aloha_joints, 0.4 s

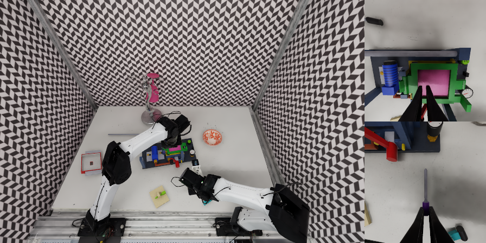R joints 59 72 36 -35 21 46, 178 -123 49, 45 8 -89, 16 -99 -1, 11. L joints -44 129 118 -70 -15 -53, 372 6 93, 27 8 -96, 18 -98 -3, 7. Camera -107 -60 880, 63 0 -77, 0 -100 -1
[-0.767, 2.250, 2.062, -1.229, -0.253, -0.929, 0.08, 1.030, 1.248, 0.622, -0.603, 0.359, 0.800, 0.13]

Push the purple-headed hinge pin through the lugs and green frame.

[-0.758, 2.236, 2.004, -1.178, -0.218, -0.912, 0.06, 1.030, 1.248, 0.622, -0.603, 0.358, 0.800, 0.01]
